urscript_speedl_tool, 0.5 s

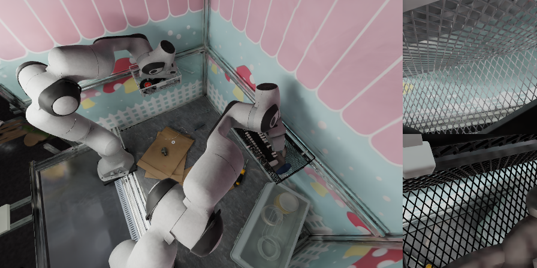R 310 703 377, 29 92 -27, 14 -32 -94, 78. L -260 729 805, -40 88 26, 89 30 35, 78. Camera 1087, 0 86 51, 100 0 0

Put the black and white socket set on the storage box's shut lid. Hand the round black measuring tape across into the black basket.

speedl(in_tool([0.000, 0.000, 0.000, 0.00, 0.00, 0.00]), a=5) # right
rq_move(1) # right
speedl(in_tool([-0.001, 0.001, -0.002, 0.00, -0.01, 0.00]), a=5) # left
rq_move(0) # left
